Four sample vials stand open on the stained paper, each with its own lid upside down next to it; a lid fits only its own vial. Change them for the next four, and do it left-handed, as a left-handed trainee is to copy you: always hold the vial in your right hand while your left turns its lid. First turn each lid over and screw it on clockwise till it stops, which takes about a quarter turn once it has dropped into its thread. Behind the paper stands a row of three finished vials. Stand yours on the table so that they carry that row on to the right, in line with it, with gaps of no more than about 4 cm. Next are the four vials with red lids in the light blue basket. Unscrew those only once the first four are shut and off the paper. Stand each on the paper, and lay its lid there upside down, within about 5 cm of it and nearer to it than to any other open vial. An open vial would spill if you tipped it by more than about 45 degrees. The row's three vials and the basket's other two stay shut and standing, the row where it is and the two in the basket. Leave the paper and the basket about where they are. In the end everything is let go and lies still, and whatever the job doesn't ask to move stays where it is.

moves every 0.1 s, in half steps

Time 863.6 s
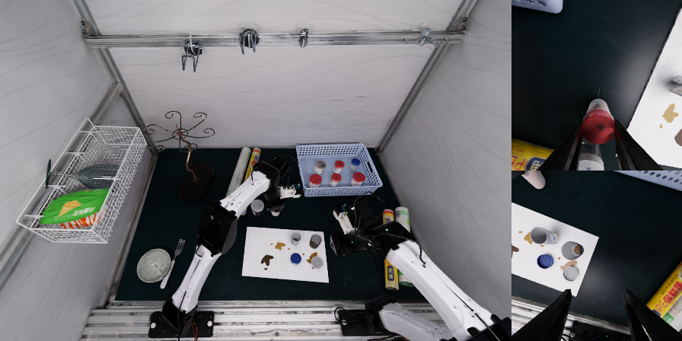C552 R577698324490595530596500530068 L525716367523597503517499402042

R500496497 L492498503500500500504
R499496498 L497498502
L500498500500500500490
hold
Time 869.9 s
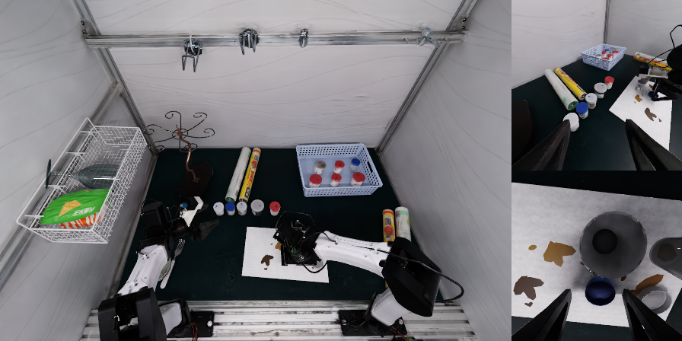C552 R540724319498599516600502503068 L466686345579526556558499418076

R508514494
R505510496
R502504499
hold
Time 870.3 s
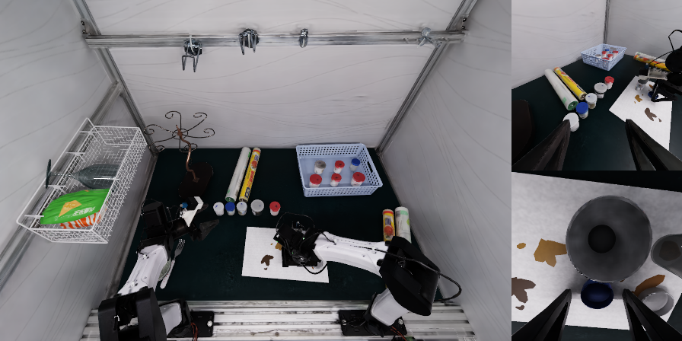C552 R541726318499599516600501503068 L466686345579526556558499418076

hold
hold
R502500499500500500463 L530496491504510495500
R502500499500500500463 L560494481506518488500
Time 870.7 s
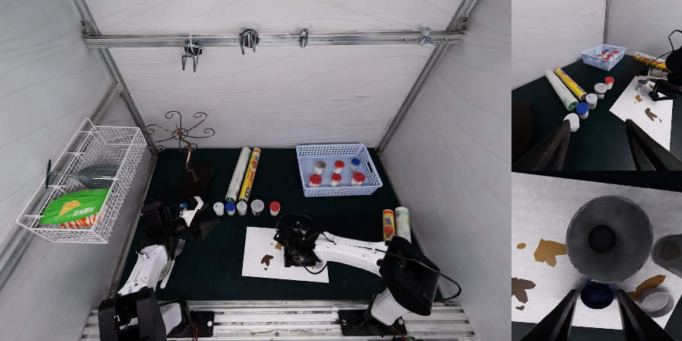C552 R541726318499599516600501503046 L467685345579525555557501418076

R500500500500500500478 L604490467509534479500
R500500500500500500493 L634492453509544471500
R500500500500500500493 L641484450511548467505
R500500500500500500493 L637476451514548465505
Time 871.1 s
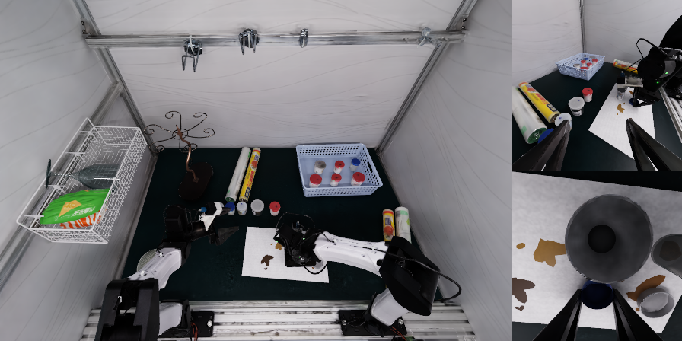C552 R541726318499599516600501503038 L487687339592515536537497407079

R500476500 L605468461515536470500
R502452499 L575464468517526476500
R500416500501500502490 L538464478514514482500
R495384504502500506490 L517474483509508489500
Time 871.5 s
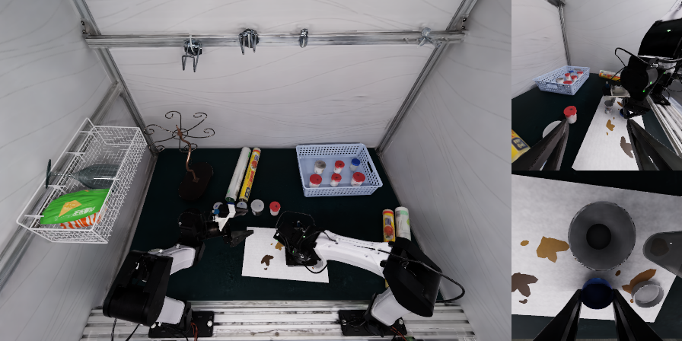C552 R541721318500599515600500503038 L499683336597503524524500403080

R476378515500496534490 L507490485503504493500
R466390522494494556490 L507500485
R453410527488488583490 L507506485
R428418534486482601490 L505508487
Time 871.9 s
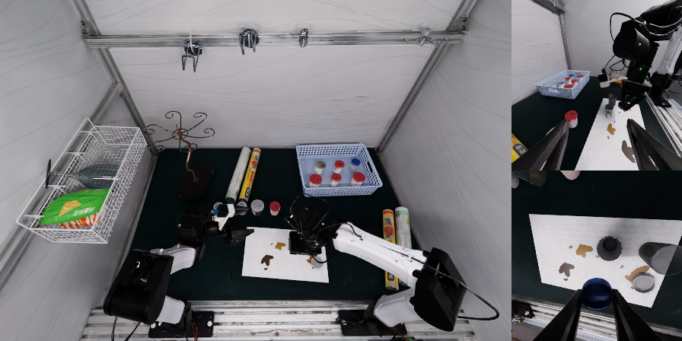C552 R538707323474596513597526500038 L499682336597500523523501403080

R407420535490476616490 L505508487
R392414535492472626490 L503506490
R388400539497472633490 L501504494
R386384543500472638490
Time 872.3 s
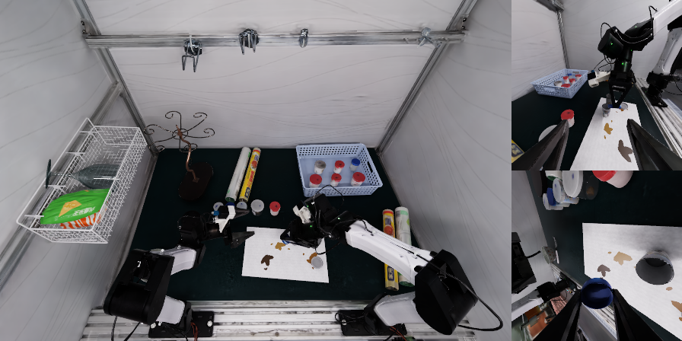C552 R528702329428569505569572498038 L499682335597500522522499403080

R389378545502472636490
R398374544504474635490
R418376534508476615490
R437374528512480599490
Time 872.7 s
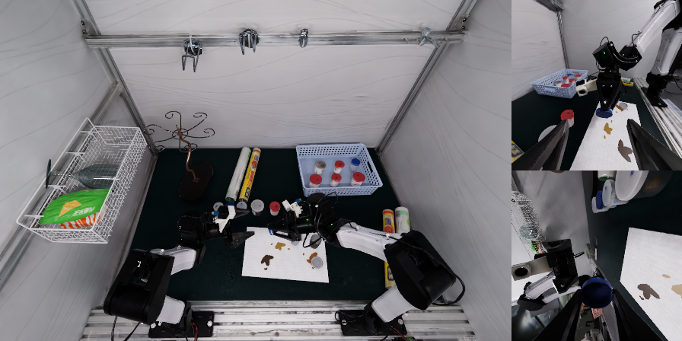C552 R515697335404529500529596494038 L499682335597500522522499403080

R458388518514482578490
R476406505515484558490
R491420494516486540490
R497430490519490526490
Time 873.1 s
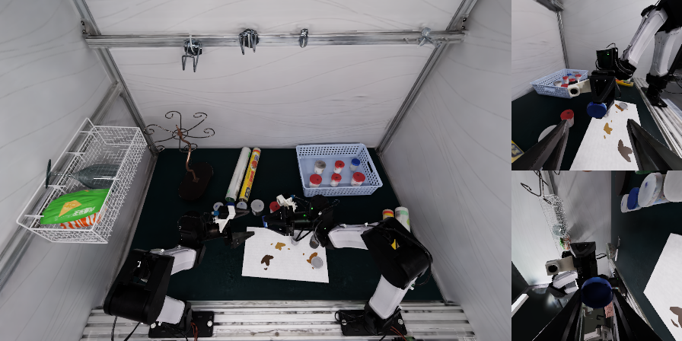C552 R511690338400506497506600494038 L499682335597500522522499403080

R500446490517492517490
R501464492514494512490
R503472493511494509490
R501478494510496507490
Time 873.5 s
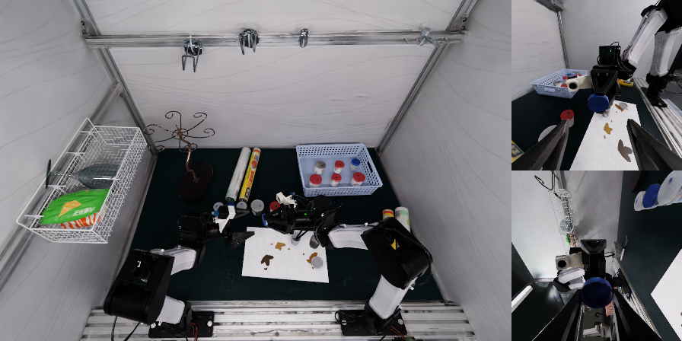C552 R511685337400501495501600498038 L499682335597500522522499403080

R502486496508498504490
R502492499
R501496502
hold
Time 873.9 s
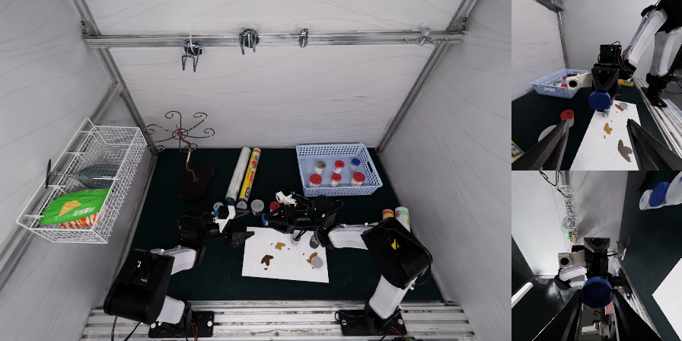C552 R511684337400499494499600501038 L499682335598500522522499402080

hold
L514500502
L530500503
L545498507
L552496514
L548490525504494499500
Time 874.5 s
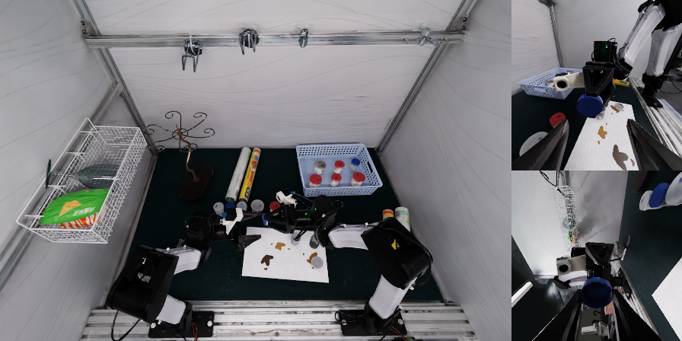C552 R511684337400499494499600501038 L506684332598501518518497402080

L542486531506492498500
L532486531506490498500
L524486527506490498500
L514484522506492498500
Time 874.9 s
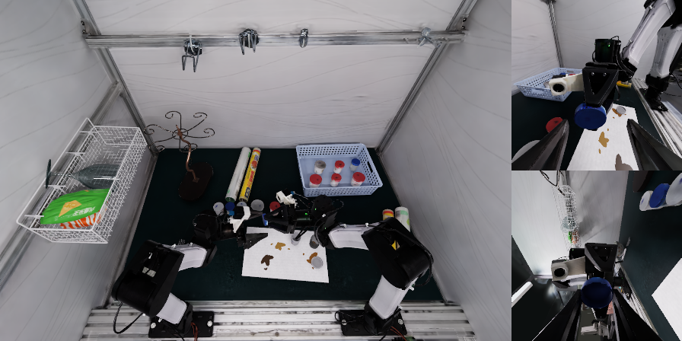C552 R511684337400499494499600501038 L511684334598502519519497402080

L508484521506494498500
L507486520506494498500
L506486518506494498500
L506488515506494498500
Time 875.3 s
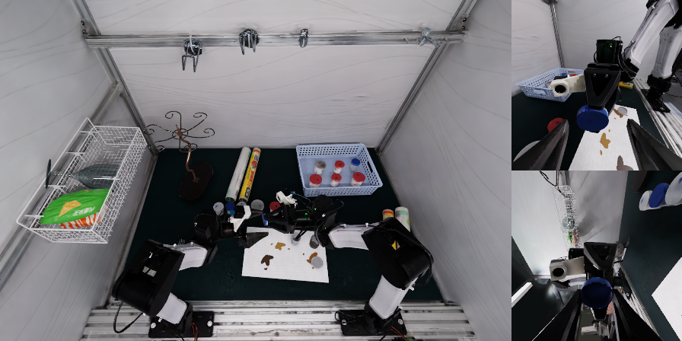C552 R511684337400499494499600501038 L511684335598502520520497402080

L506486515506496498500
L504488512506496498500
L503490508
L502496503
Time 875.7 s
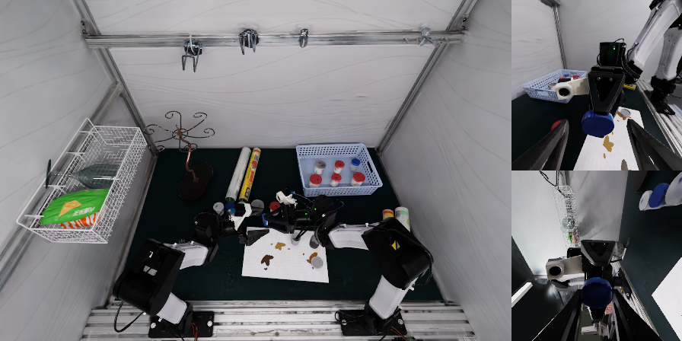C552 R511684337400499494499600501038 L512683336597501522522499403080

hold
hold
hold
hold
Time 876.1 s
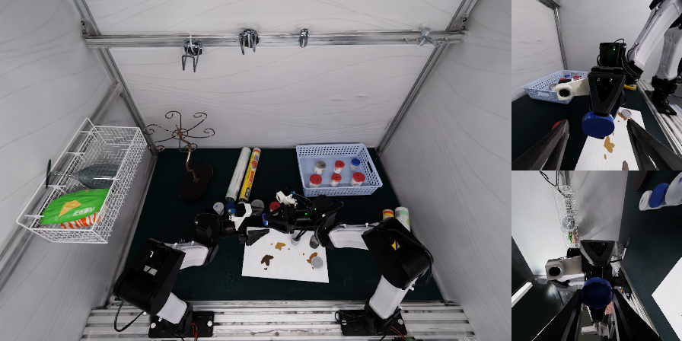C552 R511684337400499494499600501038 L512683337597500523523500403080

hold
hold
hold
hold
L499500498498502501460
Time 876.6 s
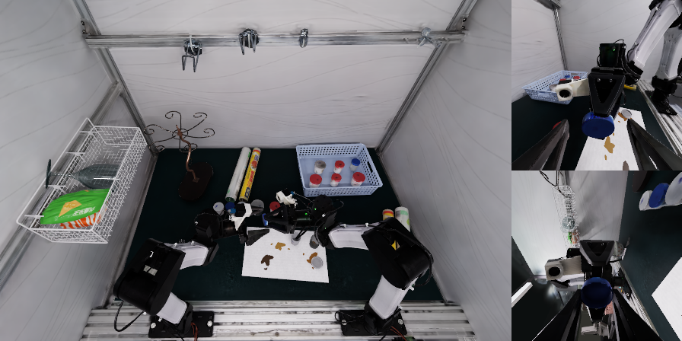C552 R511684337400499494499600501038 L512682337597500523523500403071

L499500498498502501460
L499500498498502501470
L499502498498500501491
L499502498498500501493
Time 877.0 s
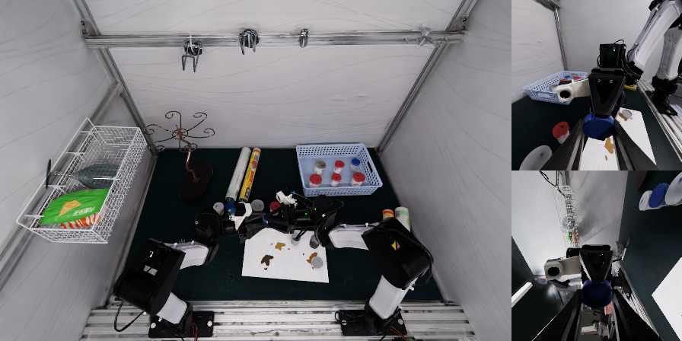C552 R511684337400499494499600501038 L512682337597500523523500403039

L499502498498500501494
L499502498498500501494
R500500500500500500540 L499502498498500501504
R500500500500500500540
R500500500500500500529
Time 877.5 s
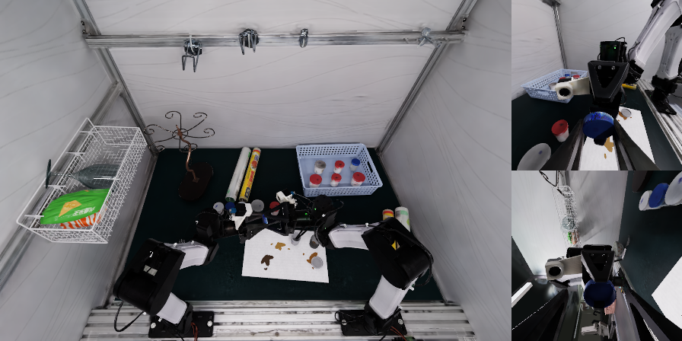C552 R511684337400500494499600501077 L512683337597502523523499403039

L499496498
L499492498
L499494498
L499494498
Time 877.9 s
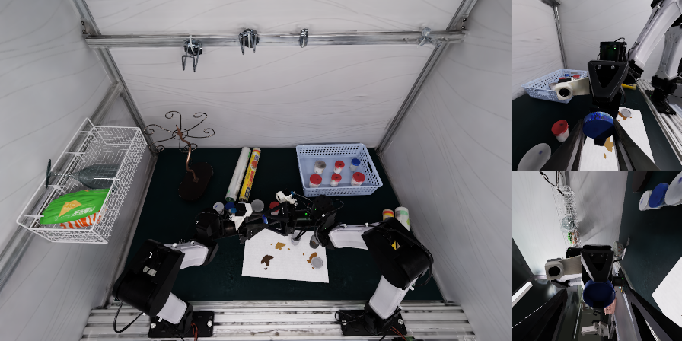C552 R511684337400500494499600501079 L512683337597501523523499403039

hold
R514500502 L485498496
R527500507 L470498492
R554500513508502497500 L449506487495498506500
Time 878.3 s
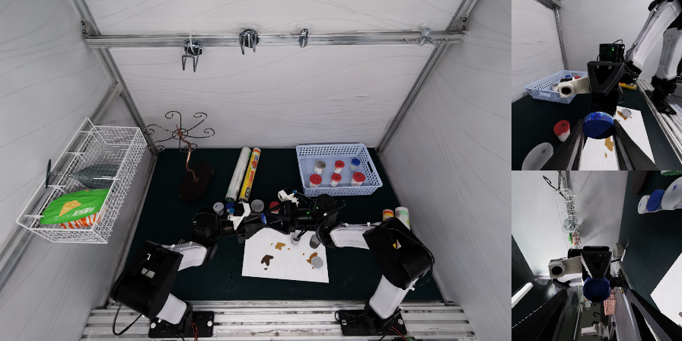C552 R513683339400499496499600502079 L509682337597501523523500403039

R570504516515502494500 L431516483487494517500
R596510524541504488500 L421540483468484541500
R612518533562508480500 L417568481448476562500
R626526542582510473500 L413598481425466581500
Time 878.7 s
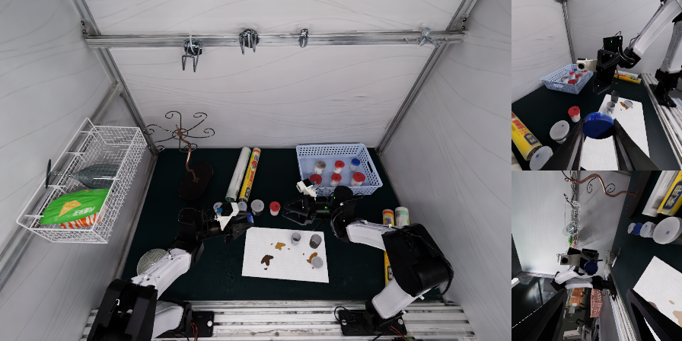C552 R530682347400505505506597524079 L499679336594514531532501405039

R630528544594512470500 L398622485408454595500
R630528547603510468500 L379638479397444611500
R633534545606510466500 L362642466392440620500
R637532547610510465500 L350638455390438628500
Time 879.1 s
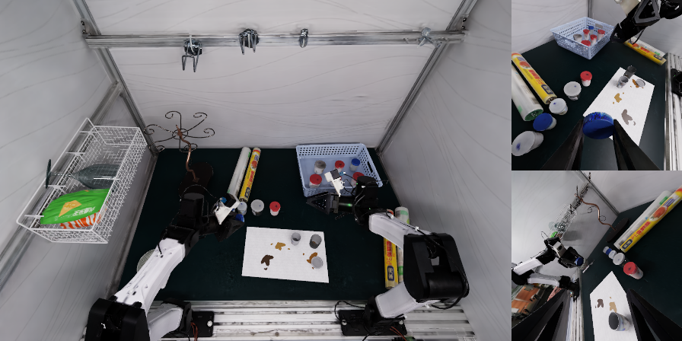C552 R553683358403514522525572565079 L488688340572557540555488417039

R640526547613510466500 L343638446389438629500
R633524548612508467500 L351638437396444619500
R623526547605506469500 L363626429405450608500
R586522534583502475500 L391610438429460583500
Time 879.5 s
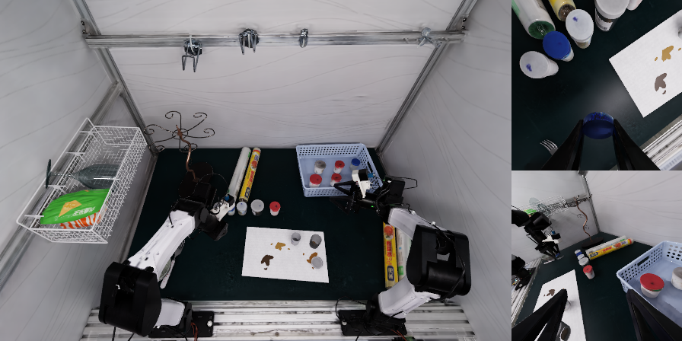C552 R577685367410515541543522587079 L470706337522596516579492439039

R560512526566498482500 L418594455450470561500
R525502511542494490500 L448586466471480538500
R506502505525492497500 L467584472480488524500
R497504500510492500500 L480578475486492515500
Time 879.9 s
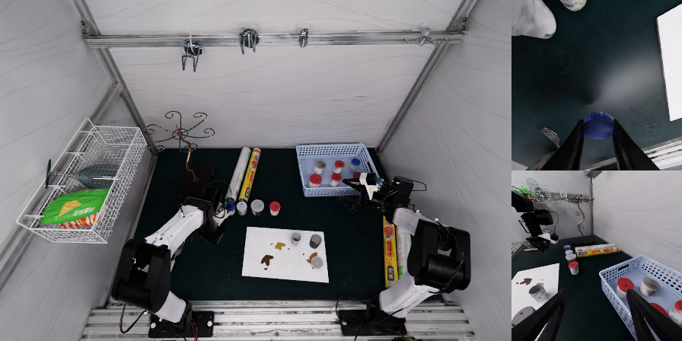C552 R582684370411512545545498589079 L464718334504600504585499447039

R494508499502494503500 L487566482490494510500
R496512498496494505500 L493548487493496507500
R496512498494494505500 L493536487492496506500
R496514498492496506500 L493528483490496507500
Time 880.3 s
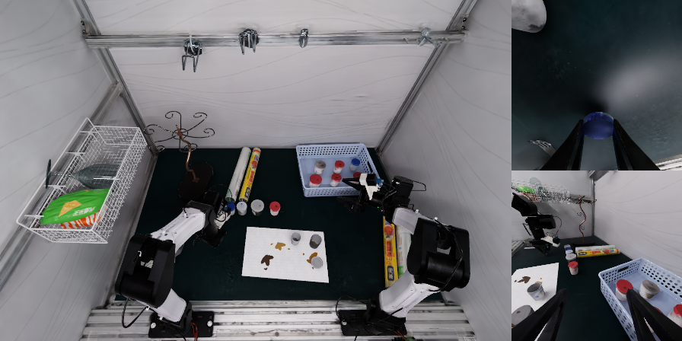C552 R582685370410511543543496590079 L463723335503600506585500448039

R496508498494498505500 L492524479487498507500
R498502497 L491522474487498507500
R498502497 L492522471486498508500
R498504497 L492522471485498506500
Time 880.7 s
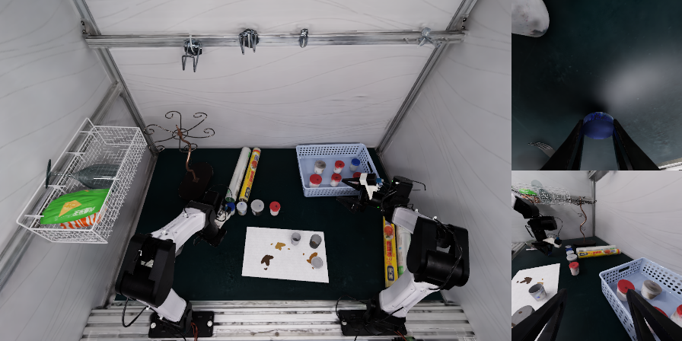C552 R582685370410510543543497590079 L463723335503600506585501448039

R499506498 L492522471485498506500
R500506497 L490518473486498505500
R500504497 L494510477491498504500
L495504486495498504500
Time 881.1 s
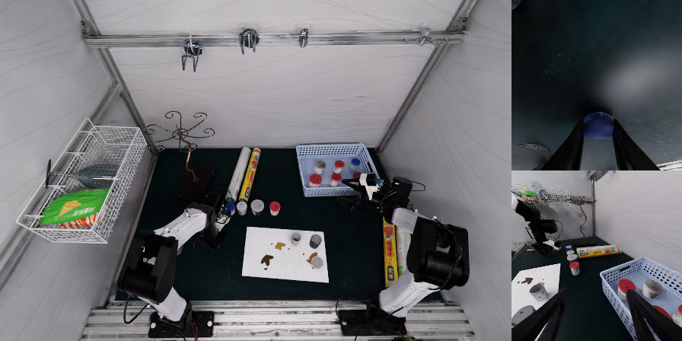C552 R582685369410510543543498590079 L462726332501600501586500449039

L498500494
hold
hold
L500502500
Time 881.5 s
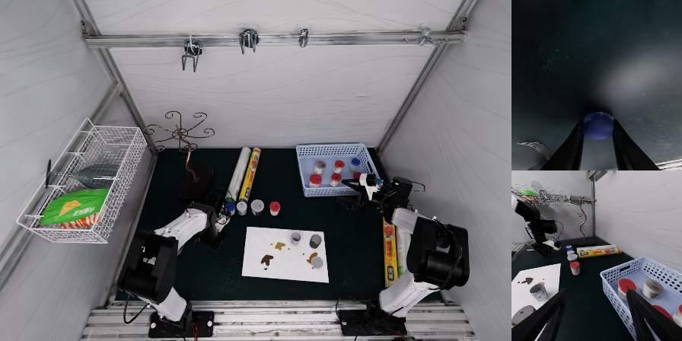C552 R582685369410510543543499590079 L462726332500600500586500449039

L501506502
L501506502500500500529
L502504503502500499529
L502502506502500499518
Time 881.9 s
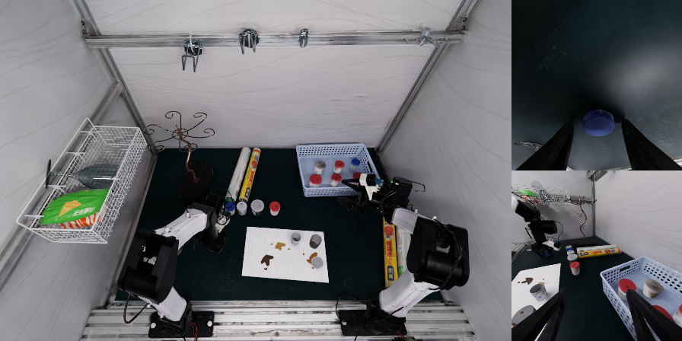C552 R582685369410510543543499590079 L462726331500600499586500449066

L502502506
L502500506
L502500506
L502486506
L501472504
L501446504
L502422506
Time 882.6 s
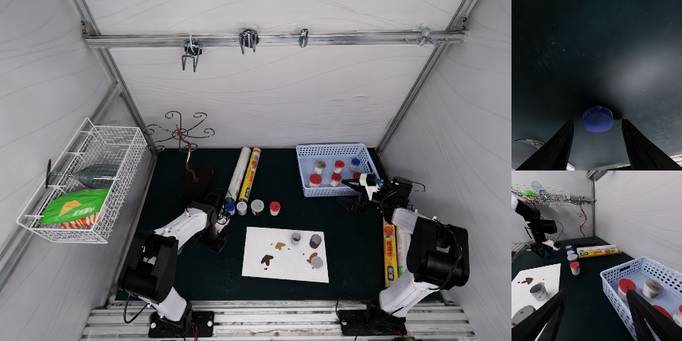C552 R582685369410510543543499590079 L462724331499600498586500449066

L511404509
L520400503
L554418496505504496500
L585436491504506495500
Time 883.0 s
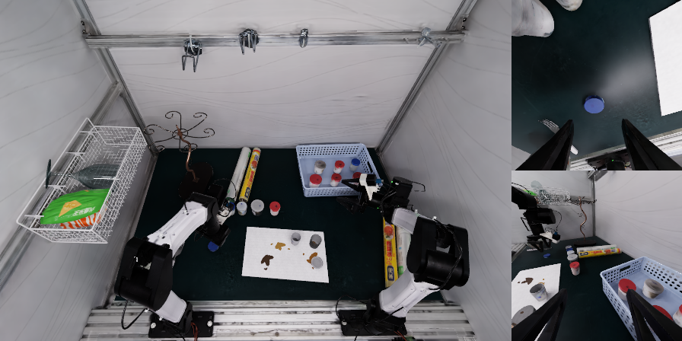C552 R582685369410510543543499590079 L468712333500600501585500447066

L620456492504506495500
L639464498507504493500
L650476506507502493500
L650482506507500493500
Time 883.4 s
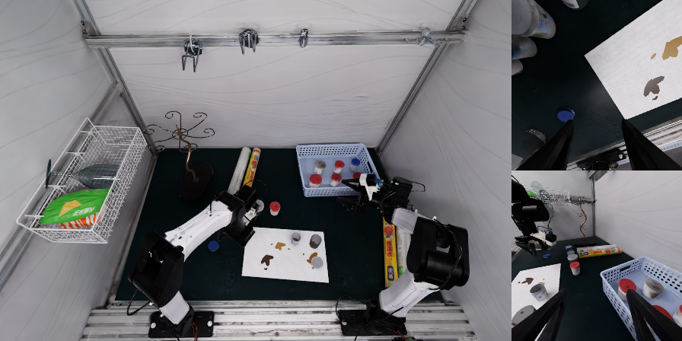C552 R582685369410510542543499590079 L491708331503600504580500439066

L650480510509498491500
L651478512509498491500
L651476512510498493500
L650478513510500493500
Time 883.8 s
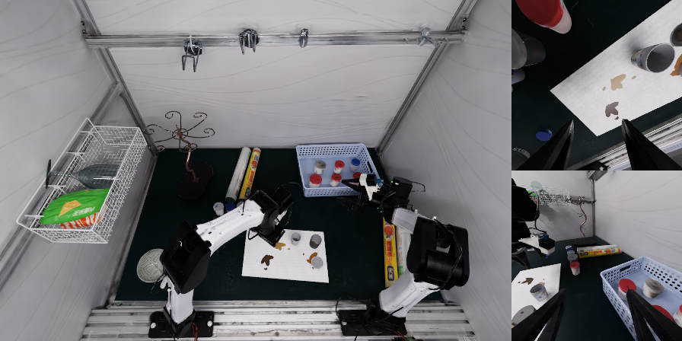C552 R582685369410510542543499590079 L517707332508599508577499436066

L643480511510500493500
L635480509508500494500
L602482508508500497500
L571486506506498498500
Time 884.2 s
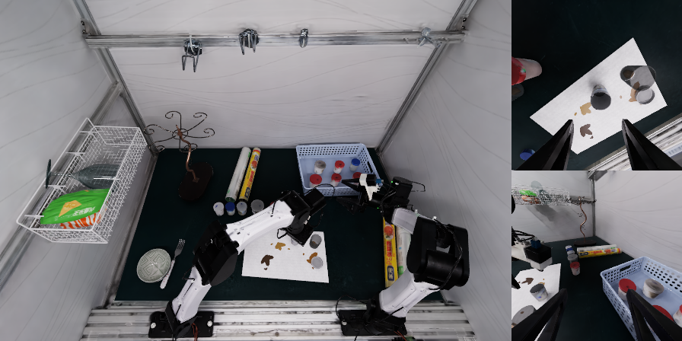C552 R582685369410510542543499590079 L540705333512599511575498433066

L527490503
L505490506
L497490507
L500490507
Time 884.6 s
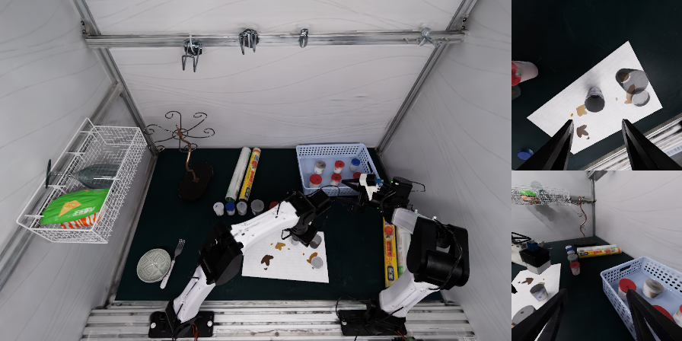C552 R582685369410510542543499590079 L541705333511599511575499434066

L503490510
L504490509
L503492508
L501498504
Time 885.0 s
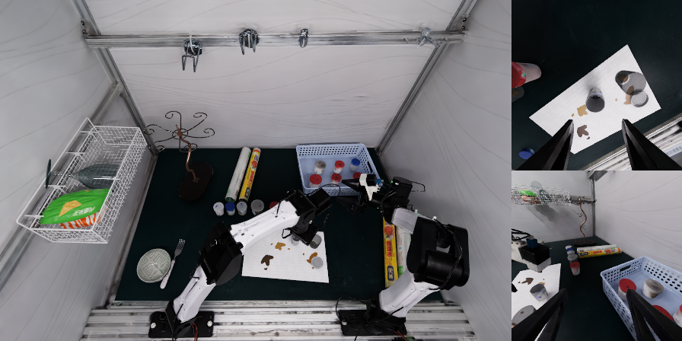C552 R582685369410510543543499590079 L542704333512599513576500435066

hold
hold
L501518504
L499534506
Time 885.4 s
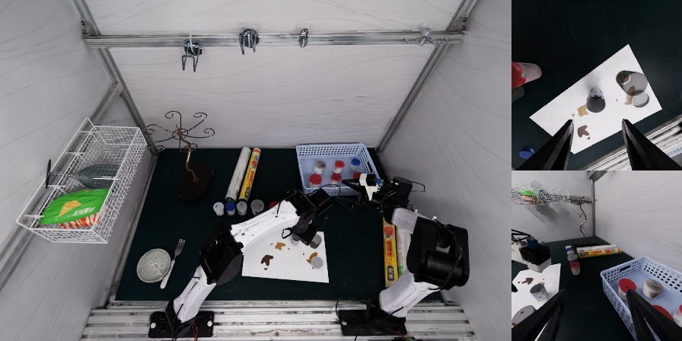C552 R582685369410510543543499590079 L542705334511599513576500435066

L497554507
L496572505
L501564504
L506554508
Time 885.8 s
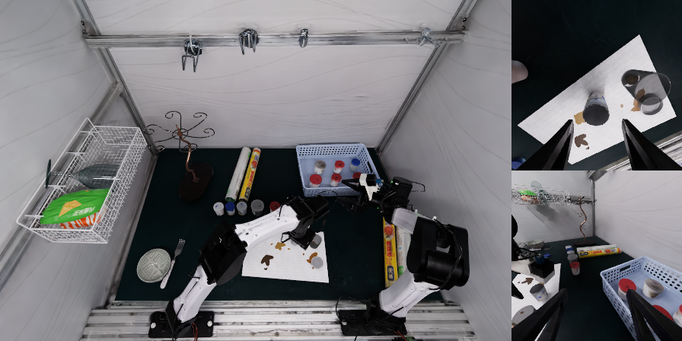C552 R582685369410510543543499590079 L541714333510599512576500435066

L504538509
L503528508
L499520506
L498516504
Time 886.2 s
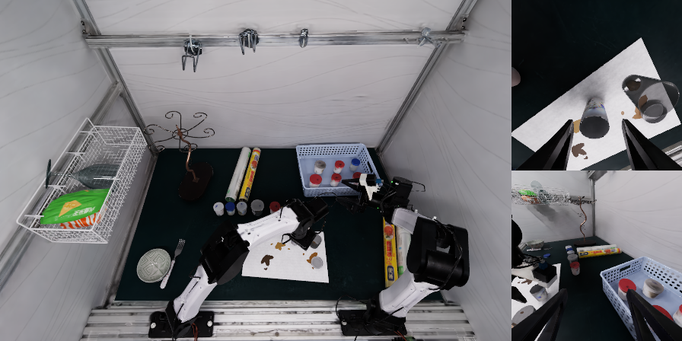C552 R582685369410510543543499590079 L542716334511598513576500435066

L494516502
L493514500
L490514500
L490514500
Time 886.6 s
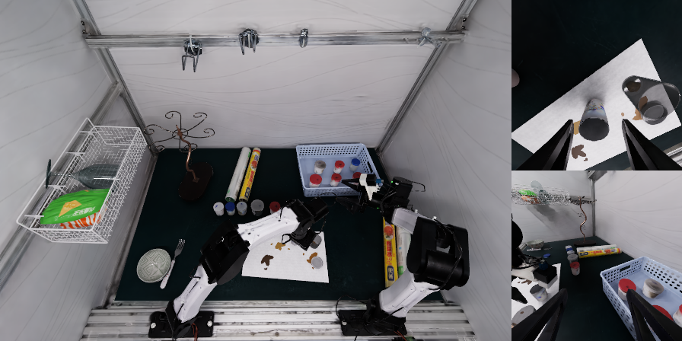C552 R582685369410510543543499590079 L542717334511598513576500435066

L493512500
L497504502
hold
hold
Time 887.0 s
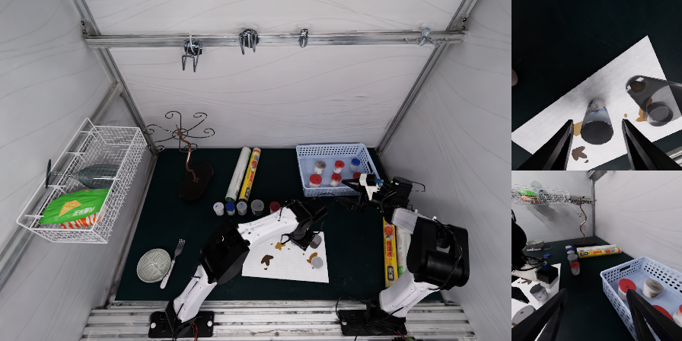C552 R582685369410510543543499590079 L542718334511599513576500435066

hold
hold
hold
L499500498498500501462
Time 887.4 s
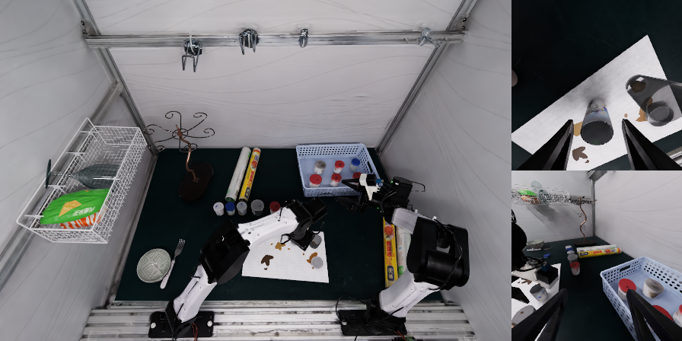C552 R582685369410510543543499590079 L542718334511599513576500435058

L499500498498500501462
L499500498500500500479
L500500500500500500493
L500500500500500500493
L499500498500500500493
L500478500
L500454500
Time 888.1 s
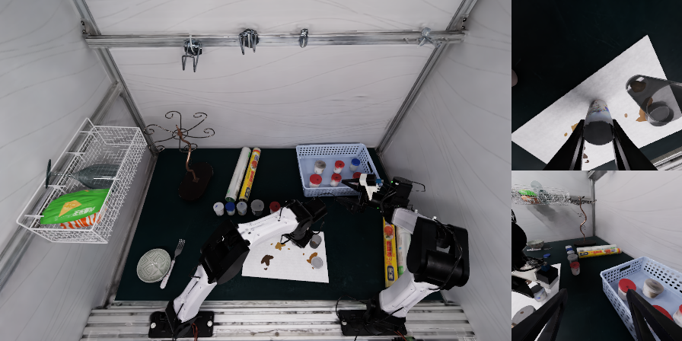C552 R582685369410510543543499590079 L541718334511599513576500435036

R468504493501492502500 L500420500
R437506488502486503500 L503390500
R393508478505478506500 L491382504502500496490
R365504476507474510500 L474390501499498496490
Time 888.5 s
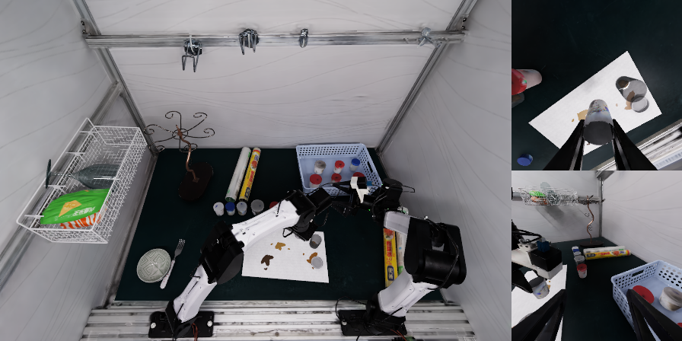C552 R571687366406508534534500594079 L543704336513598514576499435036

R356502478511472512496 L437414508497494490490
R358502484511474515500 L411420517498492480490
R359500486511476515495 L387422532503488466490
R360498483511476515500 L385420546509488451490
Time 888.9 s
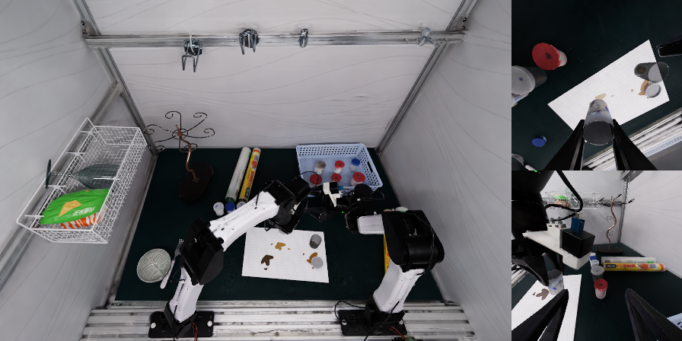C552 R545690360401502516516499599075 L525698339515598511581494441036

R357496482513478515500 L393430553514488443490
R357494487513478515500 L402436556515492442490
R360494490512480516500 L414442555517494441490
R364498489509480516500 L420442553518496443490
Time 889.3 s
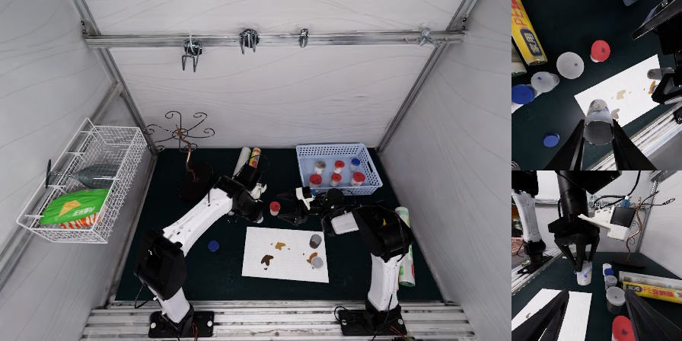C552 R521690355400496498498495600074 L502693347534592517585477452036

R396502496507486513500 L446446539518502453490
R424504500504492509500 L471446528516506461490
R463502510502500506500 L502452513515510472504
R485504513501504504500 L518460502512512479490
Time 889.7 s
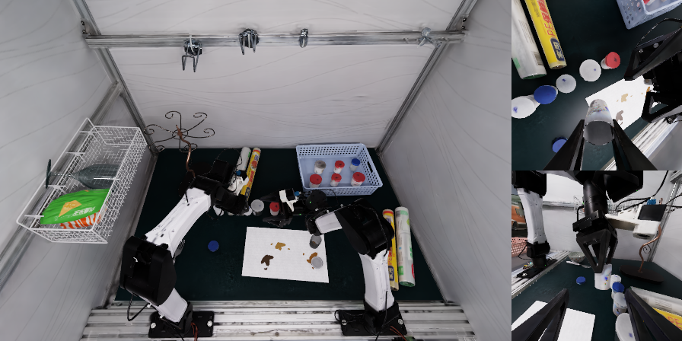C552 R509689352401493490490492599074 L493691352546586521583467454036

R494508516498506504500 L522464496511510485493
R496510515498506504500 L518466497511508487493
R496512515497506502500 L515468497509506489493
R498512514 L513468498510506490490
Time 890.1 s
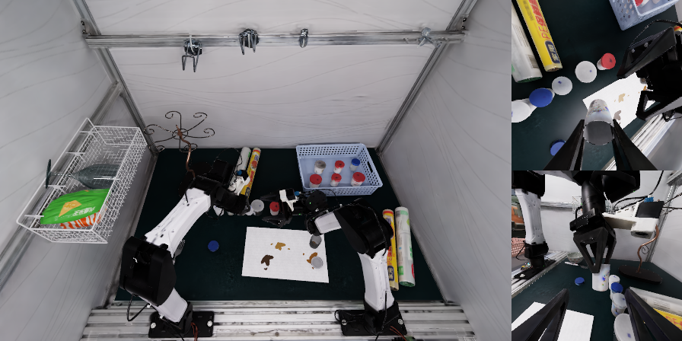C552 R509690353401492491492492599074 L494690352549585521580465452036

R498508511 L512470499509504491490
R499502508 L507480500507502493490
R498500504 L506492501
hold
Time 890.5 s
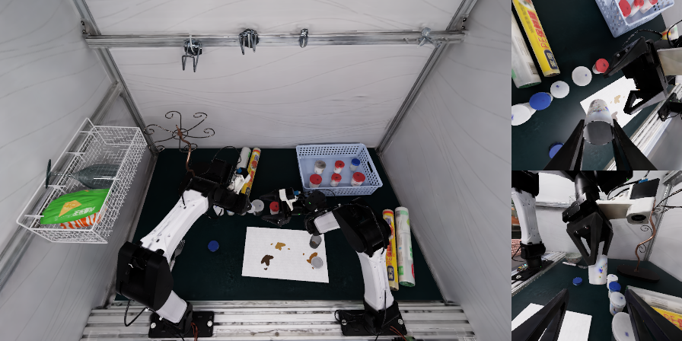C552 R509690354401491493494492600074 L495686352552582523578464449036

hold
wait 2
L499504498
L499504498
hold
